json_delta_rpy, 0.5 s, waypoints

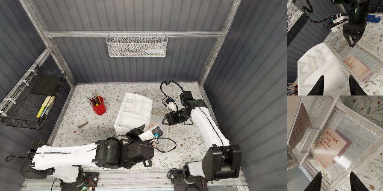R 258 -193 177, 12 56 -82, 40 -78 -47, 44. L 148 -68 314, 81 -40 -43, -59 -57 -58, 43. Camera -118 -56 886, 63 -1 -77, -2 -100 -1

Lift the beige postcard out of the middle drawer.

{"right": {"position": {"x": 20.8, "y": 23.3, "z": -9.7}, "rotation": {"roll": -7.8, "pitch": 12.0, "yaw": -22.9}}, "left": {"position": {"x": 0.4, "y": -43.8, "z": -24.3}, "rotation": {"roll": 12.1, "pitch": -16.5, "yaw": -20.4}, "grip": 0.45}}
